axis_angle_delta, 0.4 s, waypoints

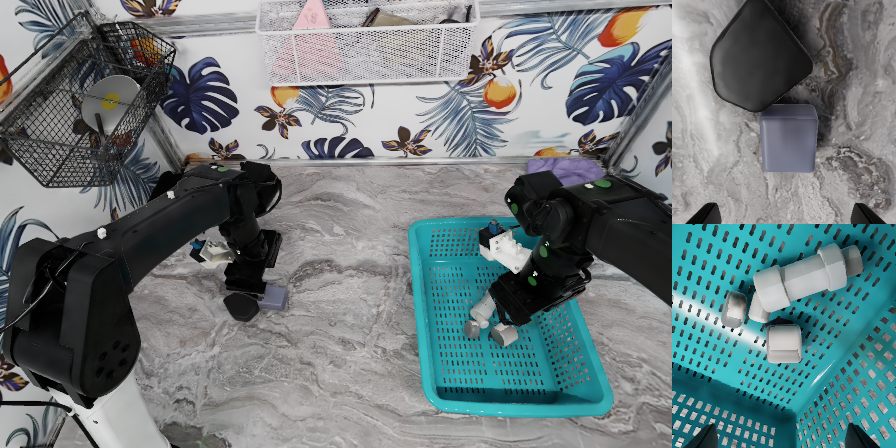R 277 -228 129, -1 0 -100, 50 -87 -1, 67. L 337 215 95, -2 0 -100, 99 -10 -2, 68. Camera 0 -4 692, 61 12 -78, 8 -99 -9

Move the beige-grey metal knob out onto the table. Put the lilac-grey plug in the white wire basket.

right position: 0.4 -0.3 -6.6; rotation: 0.07 -0.49 0.87 0.8; gripper: 5.5
left position: 0.2 -0.1 -3.3; rotation: -0.09 -0.67 -0.73 0.7; gripper: 6.8
